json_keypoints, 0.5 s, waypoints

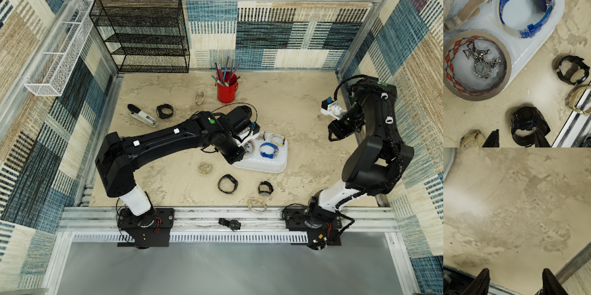R 265 -391 155, 3 3 -100, 50 -87 -1, 46. L 186 -25 155, 11 -36 -93, -85 -52 10, 30. Camera -180 25 892, 47 0 -88, 0 -100 0
{"right": {"points": [260.9, -394.6, 274.5, 248.6, -362.1, 155.0, 281.4, -419.5, 154.3]}, "left": {"points": [172.4, 18.2, 266.4, 164.3, -38.1, 157.8, 206.7, -12.1, 152.7]}}

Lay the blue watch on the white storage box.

{"right": {"points": [260.8, -394.6, 274.3, 248.3, -361.9, 154.8, 281.3, -419.6, 154.0]}, "left": {"points": [173.8, 16.5, 264.6, 164.2, -41.7, 157.2, 207.0, -16.7, 151.4]}}
